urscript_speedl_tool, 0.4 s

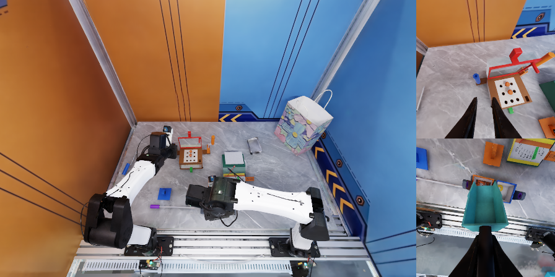R 32 690 214, 1 99 14, 98 -3 18, 17. L -185 696 533, 13 62 77, 99 0 -16, 24. Camera 879, 0 76 64, 100 0 0

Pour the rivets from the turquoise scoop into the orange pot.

speedl(in_tool([0.002, 0.000, -0.002, 0.00, -0.01, 0.01]), a=5) # right
rq_move(255) # right
speedl(in_tool([0.000, 0.000, 0.000, 0.00, 0.00, 0.00]), a=5) # left
rq_move(187) # left
